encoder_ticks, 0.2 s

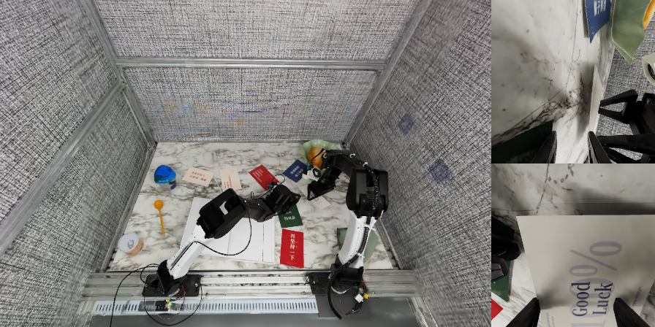R joints -5 122 91 -70 -14 -38, 358 -296 31, -15 26 -95, 49 -82 -30, 67. L joints -54 138 83 28 3 -88, 349 -211 23, 47 -76 -45, 23 -38 89, 28. Camera -141 52 868, 64 -2 -77, -2 -100 2
1992,3431,3082,1255,1887,1620,67,1428,3613,2996,2363,2082,1042,28

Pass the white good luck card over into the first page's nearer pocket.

1994,3450,3078,1251,1885,1609,66,1429,3613,2998,2365,2083,1042,28
